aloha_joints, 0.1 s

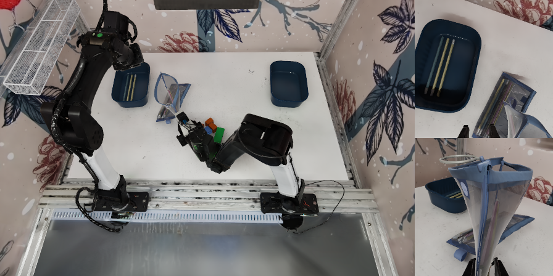R joints 65 116 43 65 32 -5, 290 91 122, 84 53 -12, 54 -83 14, 15. L joints -8 101 105 -58 -5 -24, 455 258 260, 57 2 -82, 26 -95 15, 17. Camera -198 -36 882, 47 3 -88, 1 -100 -2
[-0.139, 1.769, 1.828, -1.009, -0.089, -0.413, 0.18, 1.136, 2.018, 0.757, 1.142, 0.553, -0.084, 0.16]

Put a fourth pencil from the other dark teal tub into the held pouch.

[-0.026, 1.965, 1.871, -0.915, -0.023, -0.148, 0.17, 1.136, 2.018, 0.757, 1.142, 0.553, -0.084, 0.00]
